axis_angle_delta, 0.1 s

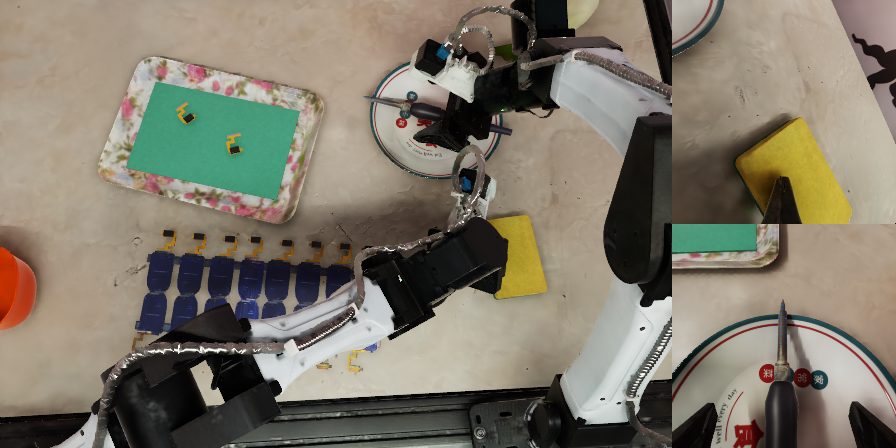R 450 -215 43, 25 64 -73, 94 -35 0, 92. L 245 -276 30, 35 -73 -59, -46 -68 57, 0. Camera 92 -29 750, 27 -4 -96, -11 -99 2

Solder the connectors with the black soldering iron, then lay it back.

right position: -0.1 -0.3 -1.2; rotation: 0.36 0.89 -0.27 1.6; gripper: 5.0
left position: -0.2 0.1 -0.7; rotation: 0.59 0.76 0.27 0.5
